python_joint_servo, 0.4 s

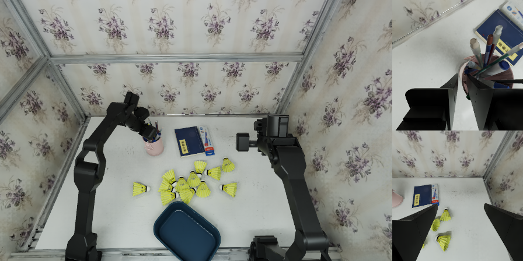R joints 0 69 73 -45 1 0, 347 -308 295, 76 -2 -64, -2 -100 1, 86. L joints -11 137 130 -63 9 20, 531 170 114, 31 -23 -92, -55 -83 2, 14. Camera -113 -68 889, 64 -2 -77, -1 -100 1
right.servo_j([-0.002, 1.200, 1.282, -0.784, 0.018, 0.005])
right.gripper.move(0.086)
left.servo_j([-0.198, 2.386, 2.278, -1.097, 0.159, 0.352])
left.gripper.move(0.014)

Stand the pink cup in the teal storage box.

left.servo_j([-0.197, 2.395, 2.280, -1.100, 0.158, 0.352])
left.gripper.move(0.015)
